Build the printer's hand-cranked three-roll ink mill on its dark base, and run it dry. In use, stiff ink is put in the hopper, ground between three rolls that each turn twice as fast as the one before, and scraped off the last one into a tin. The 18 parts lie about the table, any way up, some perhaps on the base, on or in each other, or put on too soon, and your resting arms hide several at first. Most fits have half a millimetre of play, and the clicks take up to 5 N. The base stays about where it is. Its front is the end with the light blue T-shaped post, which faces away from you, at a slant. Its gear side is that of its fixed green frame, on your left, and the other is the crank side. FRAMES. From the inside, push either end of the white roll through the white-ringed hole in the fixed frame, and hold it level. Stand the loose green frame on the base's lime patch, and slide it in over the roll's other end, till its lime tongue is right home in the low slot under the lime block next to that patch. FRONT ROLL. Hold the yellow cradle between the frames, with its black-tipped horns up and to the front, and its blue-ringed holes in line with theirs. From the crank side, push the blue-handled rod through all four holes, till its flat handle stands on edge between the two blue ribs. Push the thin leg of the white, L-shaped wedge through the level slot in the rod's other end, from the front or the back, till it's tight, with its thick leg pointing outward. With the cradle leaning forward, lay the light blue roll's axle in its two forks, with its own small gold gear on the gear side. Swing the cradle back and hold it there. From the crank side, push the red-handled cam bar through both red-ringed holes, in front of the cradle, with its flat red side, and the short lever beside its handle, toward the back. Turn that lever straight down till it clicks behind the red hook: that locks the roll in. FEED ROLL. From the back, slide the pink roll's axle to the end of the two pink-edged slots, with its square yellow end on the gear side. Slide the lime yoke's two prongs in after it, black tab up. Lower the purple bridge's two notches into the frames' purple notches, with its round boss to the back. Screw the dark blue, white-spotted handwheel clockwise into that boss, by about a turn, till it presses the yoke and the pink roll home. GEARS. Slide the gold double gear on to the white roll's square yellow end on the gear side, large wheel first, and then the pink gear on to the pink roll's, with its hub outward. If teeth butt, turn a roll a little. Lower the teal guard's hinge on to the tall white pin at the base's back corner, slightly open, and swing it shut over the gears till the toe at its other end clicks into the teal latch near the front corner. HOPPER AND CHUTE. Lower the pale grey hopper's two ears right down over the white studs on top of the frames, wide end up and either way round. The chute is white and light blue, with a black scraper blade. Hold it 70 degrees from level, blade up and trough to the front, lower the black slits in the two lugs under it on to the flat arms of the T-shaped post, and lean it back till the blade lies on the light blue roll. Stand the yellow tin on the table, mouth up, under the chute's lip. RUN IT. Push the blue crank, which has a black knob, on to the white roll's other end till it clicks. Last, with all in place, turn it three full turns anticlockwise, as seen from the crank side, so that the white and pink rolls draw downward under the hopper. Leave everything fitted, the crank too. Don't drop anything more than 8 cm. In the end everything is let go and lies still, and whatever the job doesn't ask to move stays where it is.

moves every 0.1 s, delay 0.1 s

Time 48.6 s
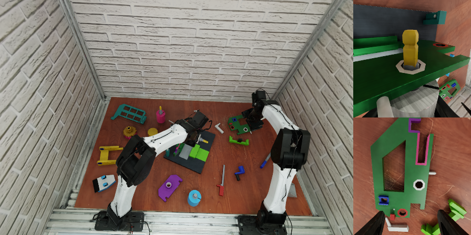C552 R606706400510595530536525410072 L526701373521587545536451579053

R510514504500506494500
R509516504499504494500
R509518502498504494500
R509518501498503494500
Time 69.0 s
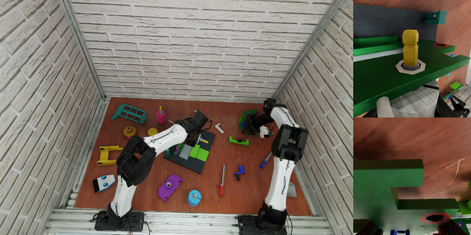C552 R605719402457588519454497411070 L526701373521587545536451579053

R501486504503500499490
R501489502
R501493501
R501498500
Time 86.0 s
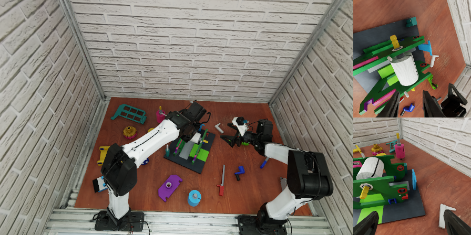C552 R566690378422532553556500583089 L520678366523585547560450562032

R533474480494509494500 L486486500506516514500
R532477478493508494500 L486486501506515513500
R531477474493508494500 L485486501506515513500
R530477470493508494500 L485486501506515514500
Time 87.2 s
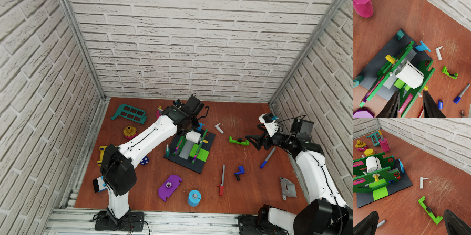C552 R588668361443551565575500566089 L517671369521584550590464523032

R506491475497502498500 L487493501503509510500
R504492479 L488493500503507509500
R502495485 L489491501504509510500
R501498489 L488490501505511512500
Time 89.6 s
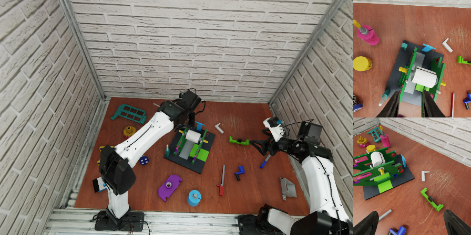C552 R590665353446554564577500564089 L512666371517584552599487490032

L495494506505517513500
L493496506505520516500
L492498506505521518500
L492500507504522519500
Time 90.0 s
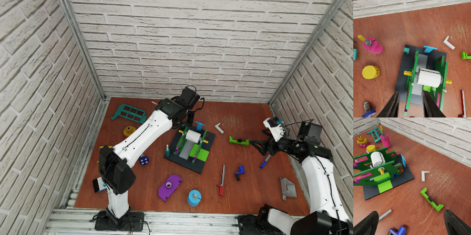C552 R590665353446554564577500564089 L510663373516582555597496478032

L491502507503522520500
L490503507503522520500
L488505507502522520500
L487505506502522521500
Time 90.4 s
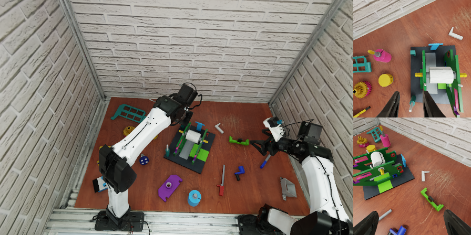C552 R590665353446554564577500564089 L507661376513582556589515457032

L486506507502521521500
L485507507501521521500
L483509508500520522500
L482510508499520522500
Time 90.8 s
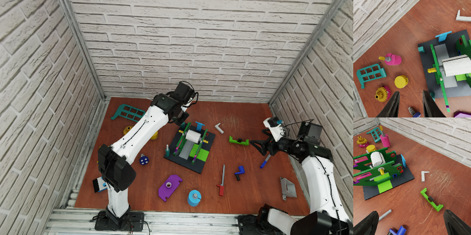C552 R590665353446554564577500564089 L501661378508583556574532441032

L479513508497520522500
L477515507496519522500
L473518507494518523500
L471521506493518523500
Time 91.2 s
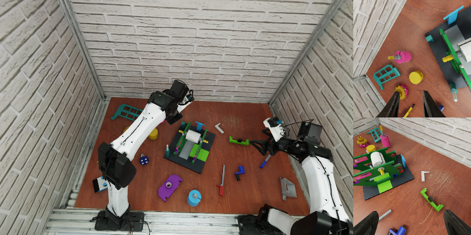C552 R590665354446554564577500564089 L494663381500584554555545430032

L468526504490516523500
L464529502489515522500
L474526499490511517500
L473530496488509516500
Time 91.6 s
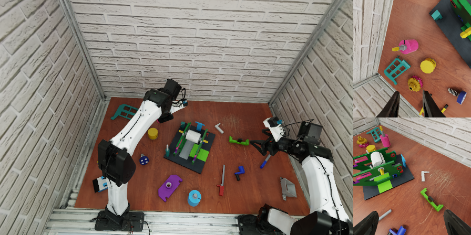C552 R590665354446554564577500564089 L483667383489586550535550421032

L471532495487508515500
L470534494486506514500
L465537492484504514500
L465538490484503513500
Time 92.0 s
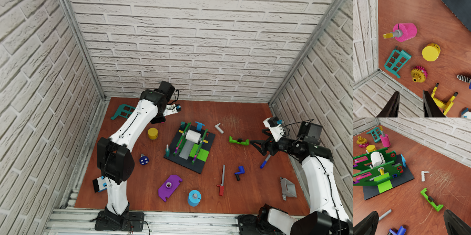C552 R590665354446554564577500564089 L474673384480588543524547415032

L464539487483503513500
L475531488486502510500
L475530487486502509500
L473531485485502509500
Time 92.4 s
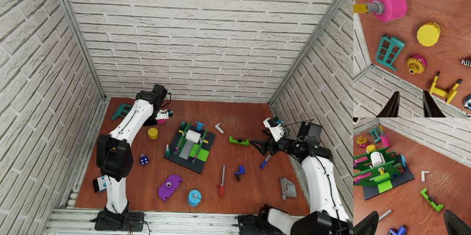C552 R590665354446554564577500564089 L463680382470590533518539410032

L465535482483501510500
L472529484486500508500
L474529482485501507500
L473530480484501507500
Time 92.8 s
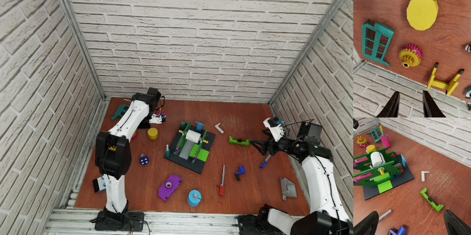C552 R590665354446554564577500564089 L454687380463590524516531406032

L467534477482501508500
L474529481485500506500
L475528481485501505500
L475528480485502505500
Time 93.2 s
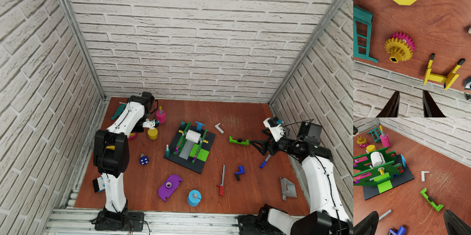C552 R590665354446554564577500564089 L444693376457589513515522404032

L468533475483502506500
L475528479485501505500
L477529482487501503500
L480529484489502502500
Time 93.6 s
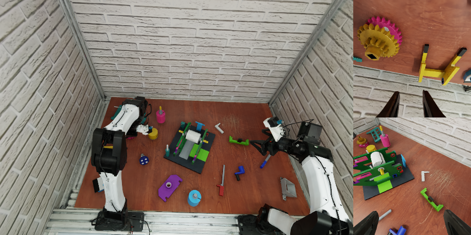C552 R590665354446554564577500564089 L435699372452588503515512402032

L478531482489502502500
L479529483490501502500
L487522488492501501500
L491521490494502500500
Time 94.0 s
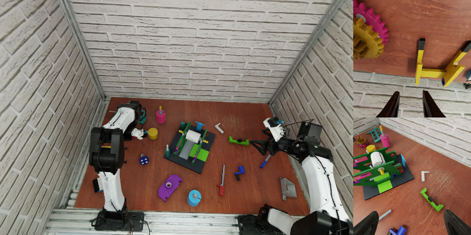C552 R590665354446554564577500564089 L428705369450587498514506401032

L493520490495502500500
L493521489495501500500
L493518490495501500500
L495516491496501499500
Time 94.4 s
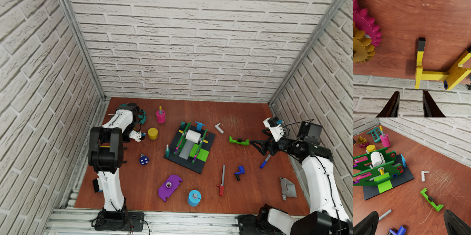C552 R590665354446554564577500564089 L425709368450586497513505401032

L495517490495500499500
L495517489495500499500
L496517489495500499500
L498516488495501499500
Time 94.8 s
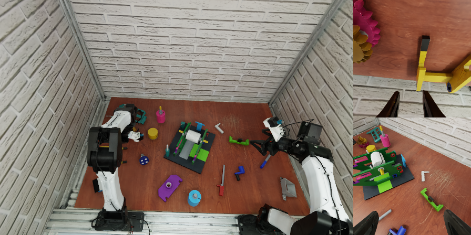C552 R590665354446554564577500564089 L423710369450586498513506401032

L500514488494501499500
L502511489495501499500
L502510490495500499500
L502510489495500499500
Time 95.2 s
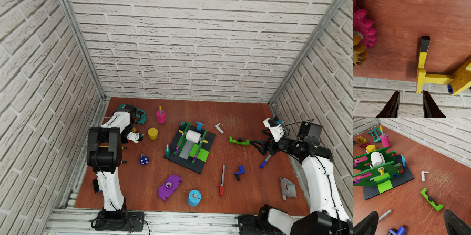C552 R590665354446554564577500564089 L422711368450586498513505401032

L502510489494500499500
L502509490495500499500
L502507492496500499500
L502504494
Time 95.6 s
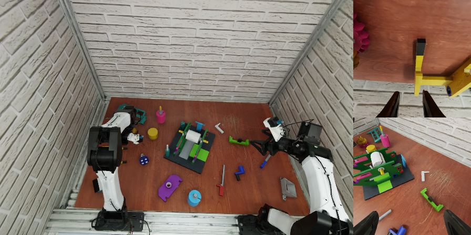C552 R590665354446554564577500564089 L422713367450586496513503401032

L502501496
L502500498
hold
hold
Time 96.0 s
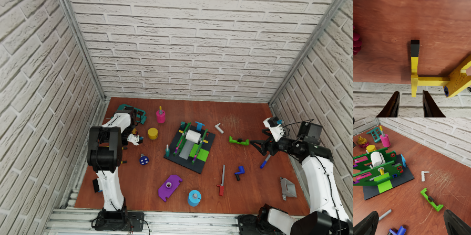C552 R590665354446554564577500564089 L422714366450586494513501401032

hold
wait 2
L494509500
L488518498
L485523498
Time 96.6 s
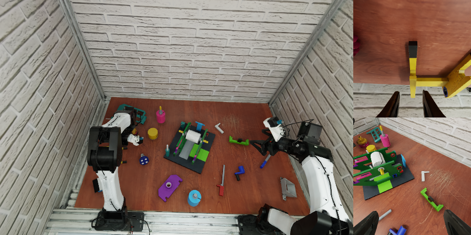C552 R590665354446554564577500564089 L422715365450587494513500401032

L485522500
L489515505
L492511507503500501500
L494506507503500501500
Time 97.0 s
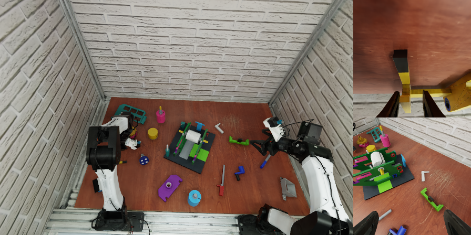C552 R590665354446554564577500564089 L419721363451587491513498401032

L495504506
L495501504
L496500504
L496500503
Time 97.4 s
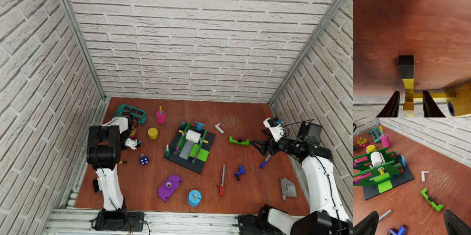C552 R590665354446554564577500564089 L418722364451587492513498401032

L496500503
L496500502
L497500501
hold
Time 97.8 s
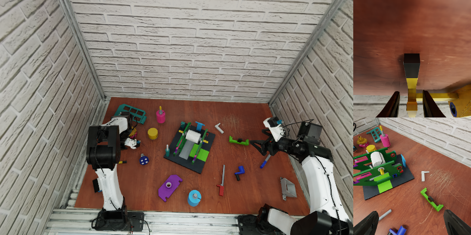C552 R590665354446554564577500564089 L418723364451587493513500401032

hold
L500499500500500500468
L500499500500500500468
L500499500500500500487
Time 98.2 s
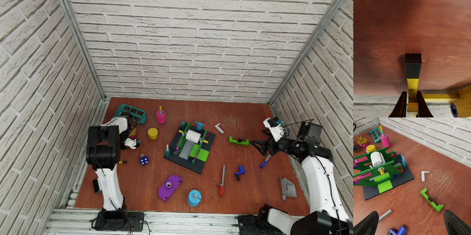C552 R590665354446554564577500564089 L418723364451587493513500401011

L500499500500500500491
L500499500500500500491
L500499500500500500491
L500496499
L500492499
L500482499
L500472499
L500472501
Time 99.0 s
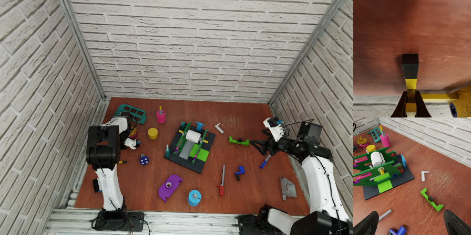C552 R590665354446554564577500564089 L418722364451587492513499401010

L499475504
L499480503503500500491
L500484503
L500484503
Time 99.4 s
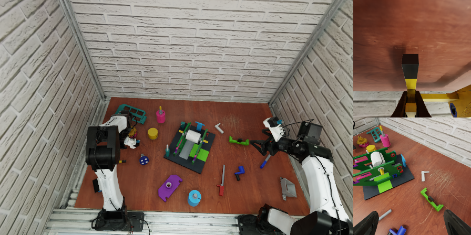C552 R590665354446554564577500564089 L417720363451587491513497401010

L500484504503500500491
L500486505503500500491
L500490504
L500496501
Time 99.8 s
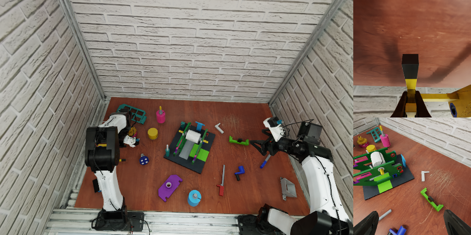C552 R590665354446554564577500564089 L417716364451587493514500401010

hold
hold
hold
hold
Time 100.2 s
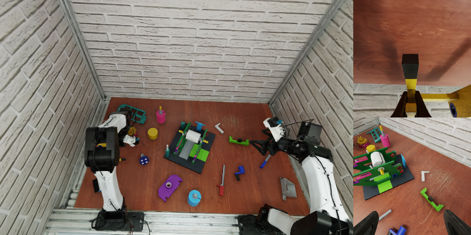C552 R590665354446554564577500564089 L417715364451587493514500401010

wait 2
L500492501503498499491
L501483502505496498491
L501479504509493496491
L501477506513490495491
L501481506515488493491
L502484506515486493491
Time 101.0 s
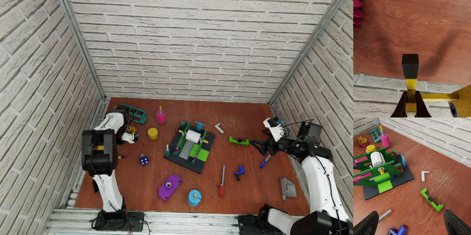C552 R590665354446554564577500564089 L417709365454589497519507402010

L503485507516486492491
L504486508516485491491
L504484509518485491491
L503484510518485490491
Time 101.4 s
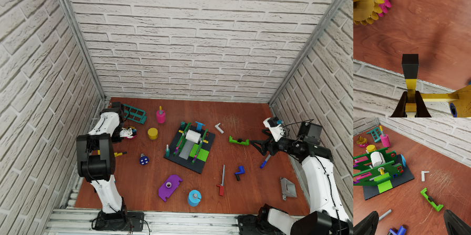C552 R590665354446554564577500564089 L417704365460591504531518407010

L504483512519485490491
L504483512519485489491
L504483513520484489491
L504483513521484488491
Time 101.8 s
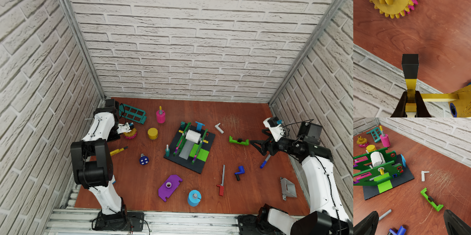C552 R590665354446554564577500564089 L417698366467593513546528415010

L504484514522483487491
L504486514522483486491
L504489515522484486491
L504490517523484486491
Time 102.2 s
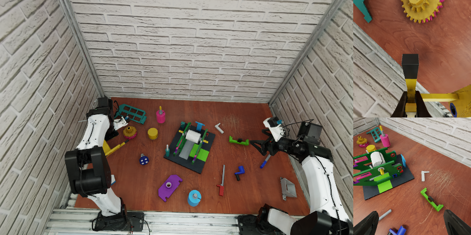C552 R590665354446554564577500564089 L416692367473593524561536430010

L504491518523485485491
L504491521524485485491
L503492522525486484491
L503493523526486484491
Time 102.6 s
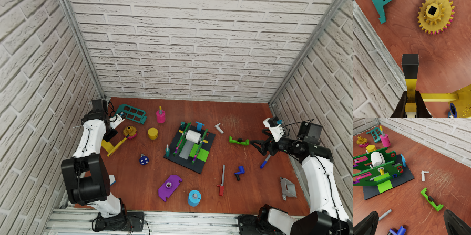C552 R590665354446554564577500564089 L417690368479591536575538446010

L502495523526487484491
L502494525527487484491
L502495525528488484491
L502496525528489483491
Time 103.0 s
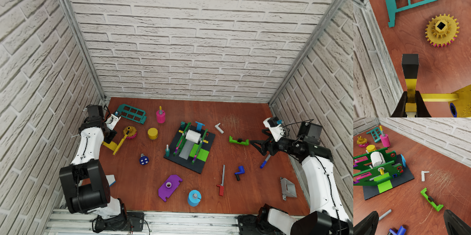C552 R590665354446554564577500564089 L417692369485586548586535464010

L502497523529490483491
L503497523530491483491
L504496520531492483491
L505494518531492483491
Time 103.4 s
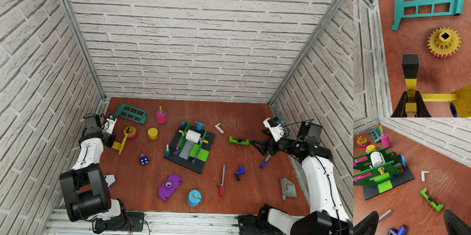C552 R590665354446554564577500564089 L417698369491579561595526480010

L506491515532493483491
L507489512533494483491
L507487510531496485491
L507484510529498488491
